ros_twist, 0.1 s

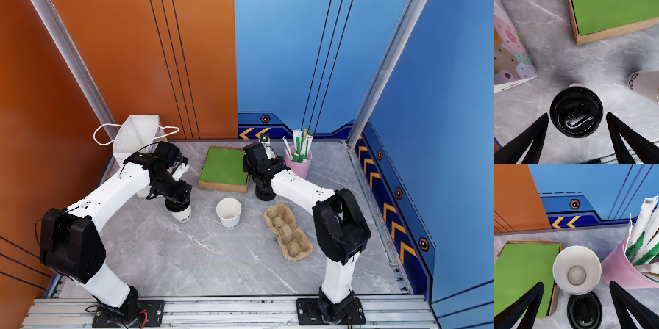R 476 -119 169, 83 -11 -55, -11 -99 2, 93. L 338 193 142, 24 -8 -97, -34 -94 -1, 81. Camera -137 -47 858, 65 -1 -76, -1 -100 0

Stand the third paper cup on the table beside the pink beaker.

right_twist: {linear: {x: 0.007, y: 0.009, z: 0.007}, angular: {x: 0.00, y: 0.00, z: 0.03}}
right_gripper: {position: 0.093}
left_twist: {linear: {x: -0.001, y: 0.000, z: 0.003}, angular: {x: 0.00, y: 0.00, z: 0.00}}
left_gripper: {position: 0.081}
